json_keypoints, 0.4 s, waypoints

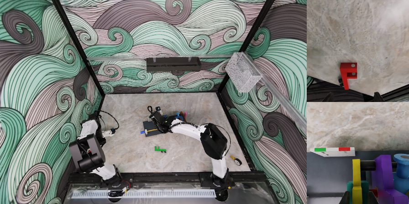R 363 35 97, 61 12 -78, 19 -98 1, 22. L 211 451 71, -15 20 -97, -78 -62 0, 50. Camera -114 61 905, 64 1 -77, -1 -100 -2
{"right": {"points": [289.6, 20.8, 190.1, 359.3, 55.3, 96.4, 367.5, 14.2, 96.6]}, "left": {"points": [229.3, 426.8, 187.3, 183.3, 429.3, 71.1, 238.1, 472.6, 71.4]}}

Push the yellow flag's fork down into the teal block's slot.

{"right": {"points": [289.4, 21.7, 188.8, 358.3, 56.3, 94.5, 366.5, 15.5, 94.7]}, "left": {"points": [229.3, 426.9, 187.4, 183.3, 429.2, 71.2, 238.2, 472.7, 71.4]}}
